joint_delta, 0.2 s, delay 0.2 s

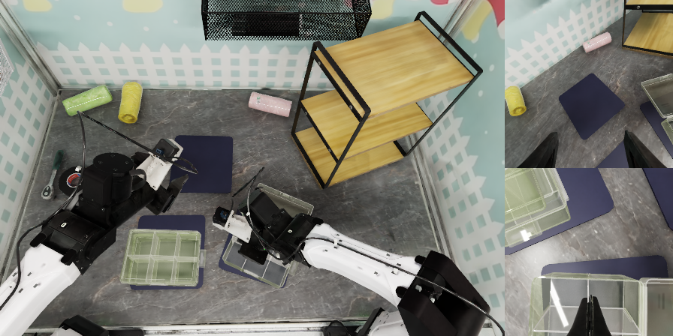R joints 48 91 53 -23 -9 -17, 225 -16 68, 19 44 -88, 92 -39 1, 1. L joints -27 65 53 -20 3 17, 325 137 239, 74 -41 -53, -59 -78 -22, 64. Camera -5 -3 863, 47 -5 -88, -2 -100 4

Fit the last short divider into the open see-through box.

R497515477536499497499 L500500500500500500501
